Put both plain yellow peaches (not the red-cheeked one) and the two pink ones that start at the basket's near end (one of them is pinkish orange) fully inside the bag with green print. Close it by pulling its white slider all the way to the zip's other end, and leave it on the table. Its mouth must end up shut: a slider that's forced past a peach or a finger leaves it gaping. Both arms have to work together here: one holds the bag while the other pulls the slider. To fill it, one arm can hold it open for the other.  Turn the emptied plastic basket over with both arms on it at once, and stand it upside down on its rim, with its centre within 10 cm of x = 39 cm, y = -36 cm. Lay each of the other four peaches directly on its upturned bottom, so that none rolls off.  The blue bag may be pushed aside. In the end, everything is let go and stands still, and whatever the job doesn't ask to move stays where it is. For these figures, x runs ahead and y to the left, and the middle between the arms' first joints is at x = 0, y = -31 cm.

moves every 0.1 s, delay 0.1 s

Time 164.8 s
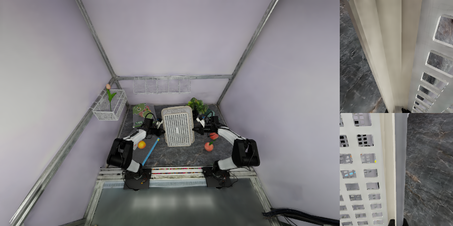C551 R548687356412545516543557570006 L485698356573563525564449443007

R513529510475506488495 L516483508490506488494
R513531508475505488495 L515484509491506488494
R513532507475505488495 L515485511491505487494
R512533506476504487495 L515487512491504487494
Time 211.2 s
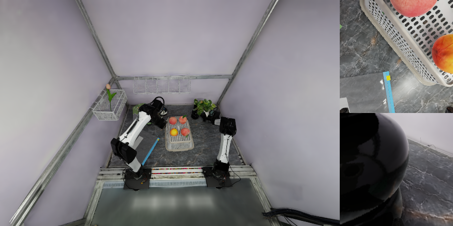C551 R583718422425528560563504577000 L479663355520595522579497439086

R496488497502507499500
R496488498500506500500
R495488498500506500500
R493488497500506500500
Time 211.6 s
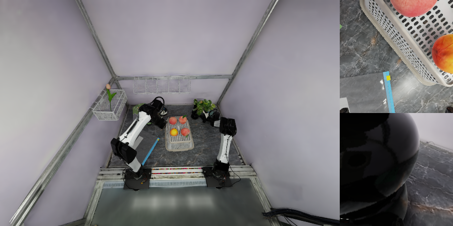C551 R583718420428528564567502574000 L479663355520595522579497439086

R493488497500505500500
R492487496500505500500
R491487496500505500500
R491487496500504500500
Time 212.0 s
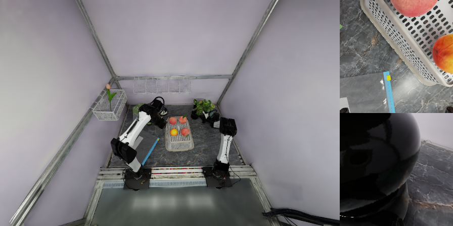C551 R583718419431529567570502571000 L479663355520595522579498439086

R491487496501504500500
R491487497501505500500
R492487497501505500500
R492487497501505500500
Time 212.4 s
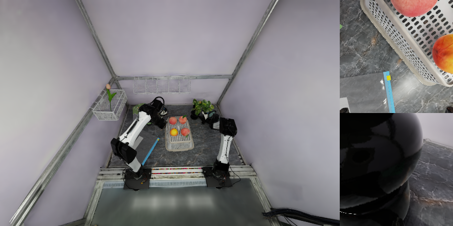C551 R581718417435529570573502568000 L479663355520595522579498439086

R492486496501505500500
R492486497501504500500
R492486497501505501500
R491486497502505500500
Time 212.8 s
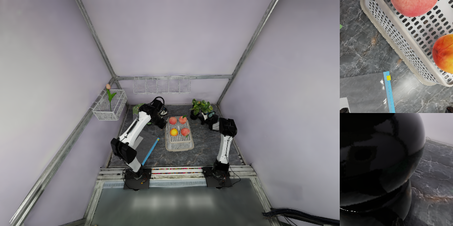C551 R580718415437530572576502565000 L479663355520595522579498439086

R492486497502505500500
R492486497502505500500
R492486497502505500500
R493486498502505500500
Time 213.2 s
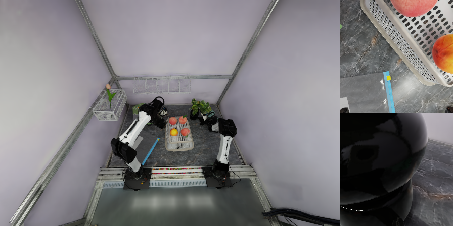C551 R578718414440530575579502562000 L479663355520595522579498439086

R493486498502503500500
R494486499
R495486500
R495486500
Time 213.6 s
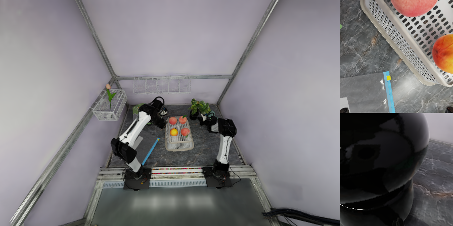C551 R578718413442530576580502560000 L479663355520595522579498439086

R495486500
R495486500
R495486500
R496486501
R498488502
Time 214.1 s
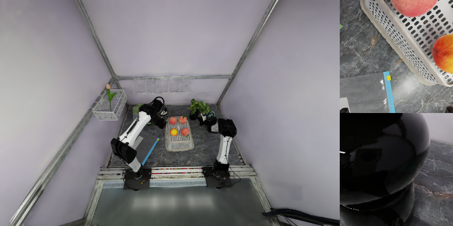C551 R577717412442530576580502560000 L479663355520595522579498439086

R500493502
R501498501
hold
hold
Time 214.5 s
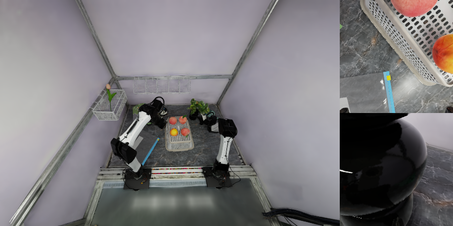C551 R576714413442529577580501560000 L479663355520595522579498439086

R499501499499501500500
R497501497
R496501495499502500500
R494501494500502500500
R493500494500502500500
R492500494501502500500
